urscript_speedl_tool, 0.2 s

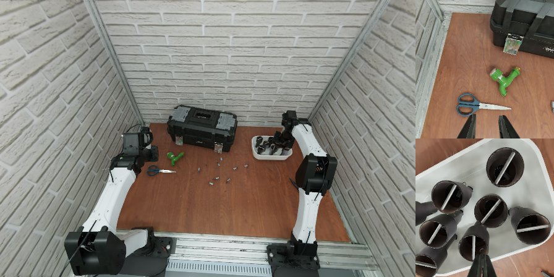R 394 754 576, 2 97 25, 89 10 -45, 4. L -268 636 461, -1 70 72, 100 1 1, 21. Camera 870, -1 77 64, 100 1 0

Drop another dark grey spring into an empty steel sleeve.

speedl(in_tool([-0.003, 0.000, 0.001, -0.01, -0.01, 0.00]), a=5) # right
rq_move(255) # right
speedl(in_tool([0.000, 0.000, 0.000, 0.00, 0.00, 0.00]), a=5) # left
rq_move(197) # left
